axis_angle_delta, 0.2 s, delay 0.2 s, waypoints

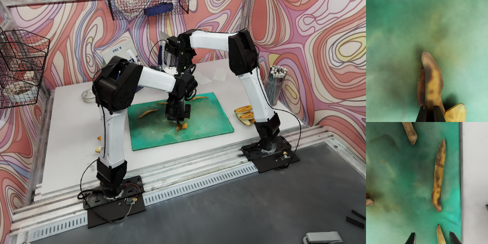R 383 -57 108, 6 19 -98, 98 -17 3, 34. L 234 -9 40, 27 -12 -95, -41 -91 0, 8. Camera -475 210 709, 70 -23 -67, -32 -95 -1

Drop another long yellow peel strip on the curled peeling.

right position: 0.9 2.1 -1.0; rotation: -0.53 0.68 -0.51 2.8; gripper: 3.4
left position: 0.2 -0.2 0.3; rotation: -0.53 -0.55 -0.64 1.0; gripper: 0.4
